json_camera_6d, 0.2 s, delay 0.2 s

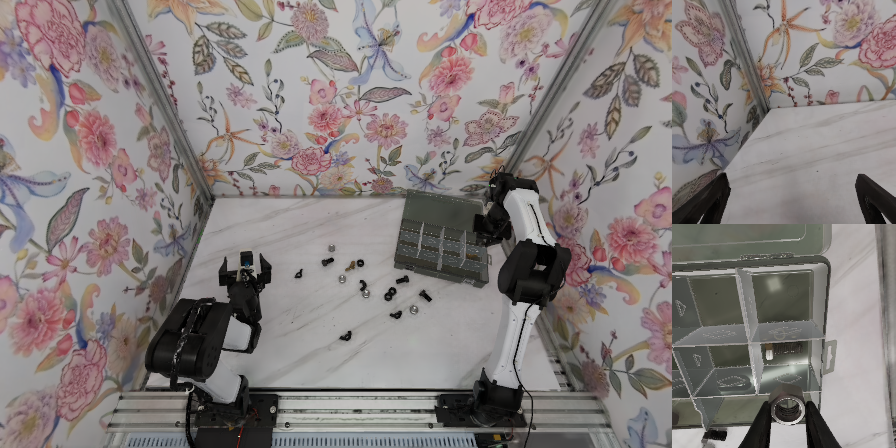R 463 58 954, 4 61 79, 95 23 -23, 25. L -271 105 886, -29 -70 65, 94 -6 35, 95. Camera 890, 0 -64 -77
{"right": {"position": [0.463, 0.058, 0.954], "rotation": [0.318, -0.756, 0.572, 0.947, 0.227, -0.227], "gripper": 0.025}, "left": {"position": [-0.271, 0.105, 0.886], "rotation": [0.201, -0.708, -0.677, 0.936, -0.064, 0.345], "gripper": 0.095}}

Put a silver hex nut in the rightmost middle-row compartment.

{"right": {"position": [0.462, 0.093, 0.986], "rotation": [0.278, -0.734, 0.619, 0.960, 0.206, -0.187], "gripper": 0.000}, "left": {"position": [-0.271, 0.105, 0.886], "rotation": [0.201, -0.708, -0.677, 0.936, -0.064, 0.345], "gripper": 0.095}}
